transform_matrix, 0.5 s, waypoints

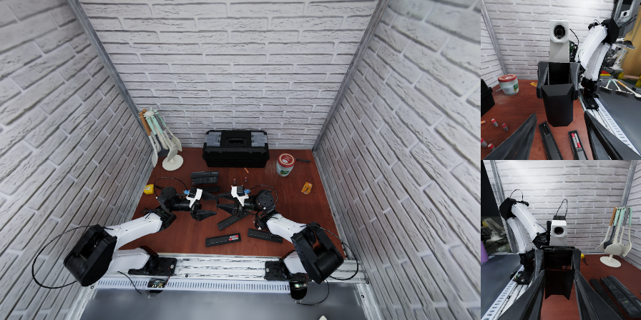R 207 -5 273, 1 99 13, 100 -1 -1, 41. L 202 23 239, 0 -100 -1, -100 0 5, 70. Camera -112 -102 932, 63 2 -77, 3 -100 -1
right matrix: 0.005 1.000 0.012 0.207 -0.131 -0.012 0.991 -0.005 0.991 -0.006 0.131 0.273; gripper: 0.041
left matrix: 0.050 -0.999 0.002 0.202 -0.010 -0.003 -1.000 0.023 0.999 0.050 -0.011 0.239; gripper: 0.070

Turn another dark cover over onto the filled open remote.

right matrix: 0.007 1.000 0.013 0.207 -0.130 -0.012 0.991 -0.005 0.991 -0.009 0.130 0.273; gripper: 0.030
left matrix: 0.105 -0.994 0.027 0.203 -0.011 -0.028 -1.000 0.010 0.994 0.105 -0.013 0.237
